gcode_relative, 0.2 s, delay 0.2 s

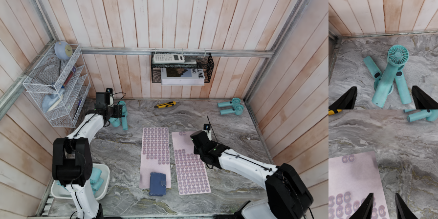R 340 -189 105, 67 -20 -71, -18 -98 10, 37. L 534 306 156, 74 4 -67, -2 -100 -8, 81. Camera -93 48 896, 64 -3 -76, -2 -100 3

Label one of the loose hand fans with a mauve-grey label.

T1 G91 G1 X-7.3 Y25.9 Z-3.9 A1.4 B5.0 C0.9 S36.2
T2 G91 G1 X17.2 Y-5.2 Z-3.4 A0.4 B3.6 C-1.6 S80.0
